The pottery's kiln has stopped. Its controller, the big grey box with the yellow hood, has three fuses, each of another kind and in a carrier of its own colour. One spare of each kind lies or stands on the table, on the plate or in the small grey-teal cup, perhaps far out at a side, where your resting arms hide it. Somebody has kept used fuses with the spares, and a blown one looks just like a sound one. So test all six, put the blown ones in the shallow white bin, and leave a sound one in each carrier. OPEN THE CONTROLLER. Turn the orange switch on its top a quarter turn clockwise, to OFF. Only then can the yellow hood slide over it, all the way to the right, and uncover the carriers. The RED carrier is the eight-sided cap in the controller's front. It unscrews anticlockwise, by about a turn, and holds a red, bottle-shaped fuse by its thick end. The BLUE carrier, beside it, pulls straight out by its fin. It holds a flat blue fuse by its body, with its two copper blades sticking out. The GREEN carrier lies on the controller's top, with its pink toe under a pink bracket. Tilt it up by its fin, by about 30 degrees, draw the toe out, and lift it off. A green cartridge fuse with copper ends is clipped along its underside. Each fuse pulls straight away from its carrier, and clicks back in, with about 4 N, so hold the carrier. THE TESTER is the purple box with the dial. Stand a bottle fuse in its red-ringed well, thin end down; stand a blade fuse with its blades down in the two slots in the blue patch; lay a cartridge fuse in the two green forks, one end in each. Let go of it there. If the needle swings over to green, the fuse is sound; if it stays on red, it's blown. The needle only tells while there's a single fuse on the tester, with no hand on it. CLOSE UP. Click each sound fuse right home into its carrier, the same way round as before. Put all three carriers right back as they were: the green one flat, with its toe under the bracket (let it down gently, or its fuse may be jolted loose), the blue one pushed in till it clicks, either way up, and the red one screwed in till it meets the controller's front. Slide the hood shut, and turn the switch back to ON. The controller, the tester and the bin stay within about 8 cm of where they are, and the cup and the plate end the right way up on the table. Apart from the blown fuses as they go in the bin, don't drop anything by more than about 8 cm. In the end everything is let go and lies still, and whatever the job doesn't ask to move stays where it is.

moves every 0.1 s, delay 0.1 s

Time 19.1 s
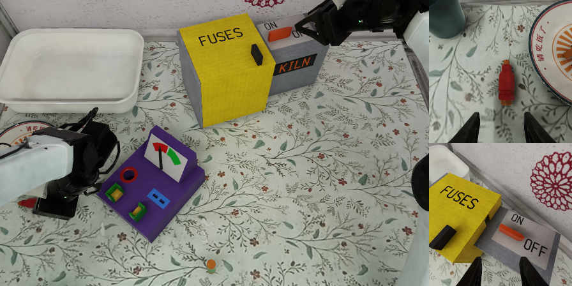C561 R547617385441558556568499574039 L413671307436577498499502600046

L501499502
hold
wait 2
R496496491499503500500 L495505501
R492493482497507500500 L490509501
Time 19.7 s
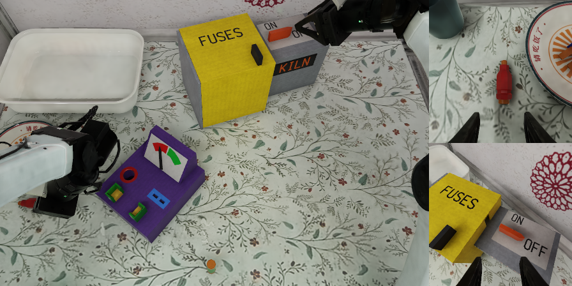C561 R547618385441558556568499573039 L413670308436577499499500600046

R492484473497514499500 L485515501
R488465469500519498500 L480521499
R485453472506523498500 L481521497498501500489
R486453476509526499500 L485521498498502501489
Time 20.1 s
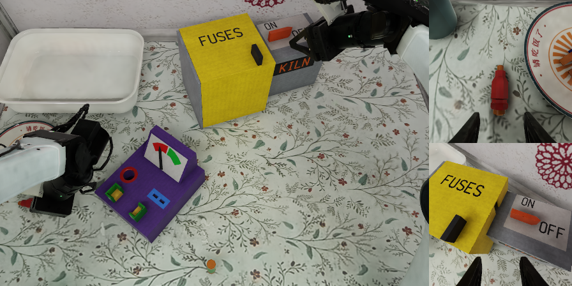C561 R544620376449565556576504565039 L410673309437578501498498600044

R484469483510528500500 L490516498497502501493
R482482488511529502500 L494512498497502501500
R480498496510526502500 L495510496496501501500
R480505501509522503500 L495509494495501501500
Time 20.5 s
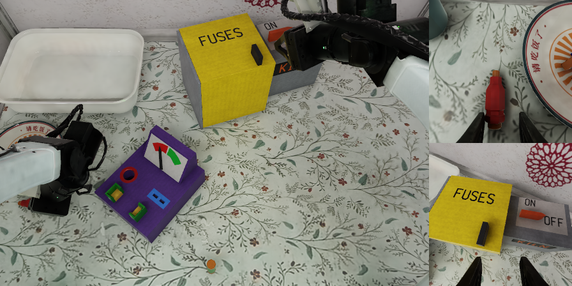C561 R535616367464563568588500547039 L408675310438578503500496600036

R487499506509518503500 L495509492495500501500
R489499507508513503500 L495509492495500501500
R488502507507510503500 L496508492496500501500
R492501506505507502500 L497505495497500501464
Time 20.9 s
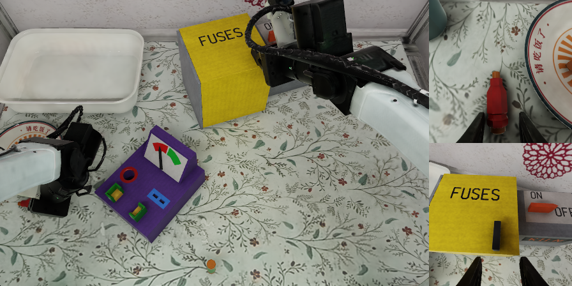C561 R528622366473562574594499535039 L407677310437578501500498600036

R495498505504505501500 L498502498499500500464
R500494507504503501500 L499501500500500500480
R501494506504503501500 L500501500500500500480
R500495505503502500500 L501493498499500500480
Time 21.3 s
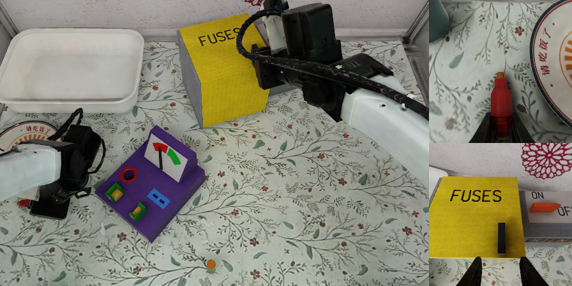C561 R526624366475560576595499532039 L406677309437577500500500600020

R501496504503502500500 L501484496
R500497503 L507473494496500496490
R499498502 L512462493495500493490
L523457499497501486490
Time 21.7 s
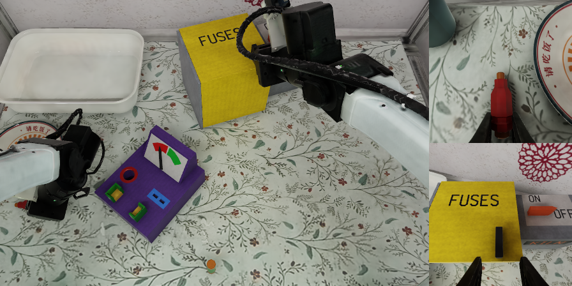C561 R527622367476558578595499530039 L407675308437578498500503600020

L532459500496502481490
L529472496495502483490
L533476499495502481490
L537477502495502478490
